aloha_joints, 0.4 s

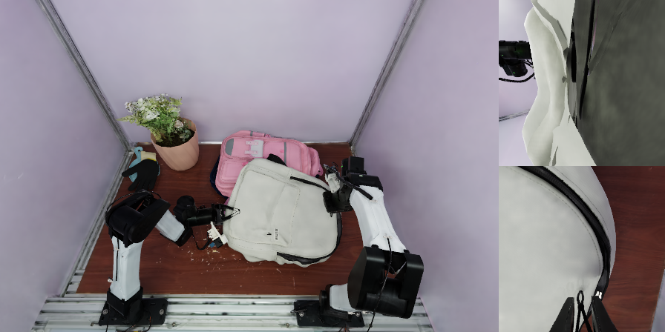R joints -9 81 67 -58 -1 -17, 303 -351 151, 31 -3 -95, 11 -99 6, 14. L joints -28 121 38 78 53 113, 306 -7 96, 16 -99 -5, 30 10 -95, 29. Camera -120 -71 876, 64 2 -77, 1 -100 -1
[-0.493, 2.118, 0.658, 1.366, 0.924, 1.974, 0.34, -0.155, 1.415, 1.170, -1.009, -0.020, -0.293, 0.16]

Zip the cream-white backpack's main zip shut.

[-0.533, 2.080, 0.631, 1.371, 0.778, 1.981, 0.00, -0.141, 1.302, 1.069, -1.050, 0.025, 0.117, 0.00]
